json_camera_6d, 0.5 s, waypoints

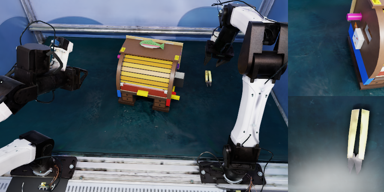R 284 -138 901, -13 55 83, 99 16 5, 47. L -221 -80 712, 36 -29 89, 93 22 -30, 54. Camera 686, 0 -68 -74
{"right": {"position": [0.284, -0.138, 0.901], "rotation": [0.111, -0.820, 0.562, 0.985, 0.165, 0.045], "gripper": 0.047}, "left": {"position": [-0.221, -0.080, 0.712], "rotation": [0.109, -0.932, -0.346, 0.927, 0.221, -0.304], "gripper": 0.054}}

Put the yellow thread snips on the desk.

{"right": {"position": [0.298, -0.144, 0.919], "rotation": [0.143, -0.831, 0.538, 0.990, 0.110, -0.092], "gripper": 0.048}, "left": {"position": [-0.217, -0.087, 0.708], "rotation": [0.105, -0.923, -0.370, 0.919, 0.232, -0.318], "gripper": 0.054}}
